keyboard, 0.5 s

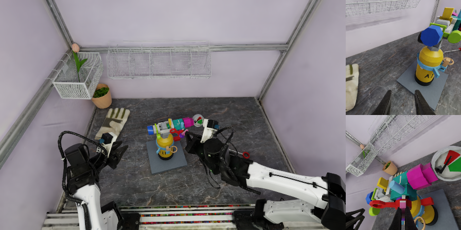R 64 592 384, -48 24 85, 73 64 23, 7. L -213 647 360, 56 29 77, 81 1 -59, 30. Camera 878, 0 77 63, 100 0 0

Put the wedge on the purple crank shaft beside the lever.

R> a5 f7 s1 x7
